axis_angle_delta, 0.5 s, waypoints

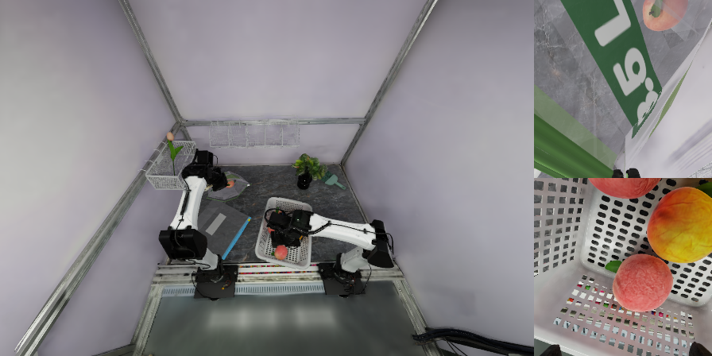R 96 -12 155, -1 17 -98, 7 -98 -17, 79. L 378 271 267, 48 -25 -84, 86 34 39, 1. Camera -115 66 884, 64 -2 -77, -2 -100 0

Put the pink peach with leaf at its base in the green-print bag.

right position: -1.0 -1.3 0.0; rotation: -0.42 0.91 -0.03 2.3
left position: 0.0 0.0 0.0; gripper: 0.0
